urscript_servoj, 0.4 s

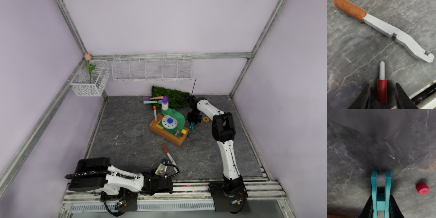R joints 19 137 116 -70 -1 34, 439 -170 18, -4 1 -100, -31 -95 0, 21. L joints -94 78 24 -13 -34 -53, 93 63 20, 54 -32 -78, -49 -87 1, 34. Camera -113 59 888, 63 -1 -78, -2 -100 0
servoj([0.3230, 2.3938, 2.0215, -1.2139, -0.0184, 0.6011]) # right
rq_move(197) # right
servoj([-1.6339, 1.3697, 0.4273, -0.2311, -0.5869, -0.9246]) # left
rq_move(160) # left

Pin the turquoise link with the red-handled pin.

rq_move(216) # right
servoj([-1.6257, 1.3885, 0.4277, -0.2219, -0.5752, -0.9177]) # left
rq_move(161) # left
